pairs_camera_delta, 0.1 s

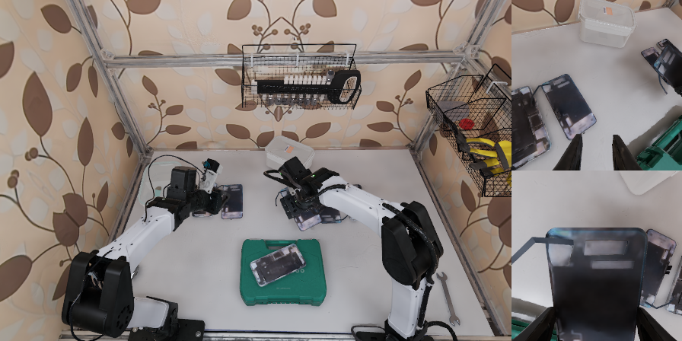R 143 109 936, 4 28 96, 91 -42 8, 76. L -104 78 909, 53 -5 84, 83 24 -51, 26. Camera 893, -4 -66 -75

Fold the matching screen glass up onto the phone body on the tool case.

R: position x=-1 y=-28 z=-45 rotation rx=+15.9 ry=-6.6 rz=-17.5 grip=-21 | L: position x=+63 y=+20 z=-47 rotation rx=-14.0 ry=+14.3 rz=+15.2 grip=-1
